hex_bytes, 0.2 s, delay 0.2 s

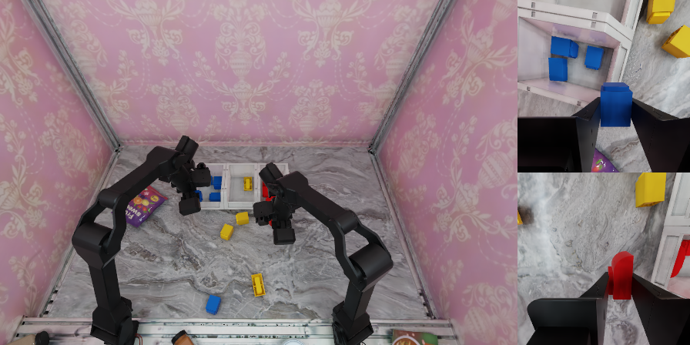R 66 784 427, -7 99 12, -8 -12 99, 19. L -216 769 522, 14 97 18, 23 14 -96, 27. Camera 880, 0 78 63, 100 0 0

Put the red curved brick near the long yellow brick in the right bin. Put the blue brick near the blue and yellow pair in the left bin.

7A4AB88077877B0839FFF8396EA89480080B8CEFFF
